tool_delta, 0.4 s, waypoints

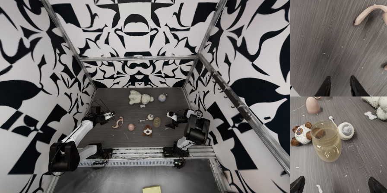R 203 800 378, -79 57 22, 26 -2 97, 95. L -351 803 410, 12 84 53, 40 44 -80, 28. Camera 893, 0 77 64, 100 0 0

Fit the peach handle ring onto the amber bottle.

R510485498508505499500 L510534487475489540499
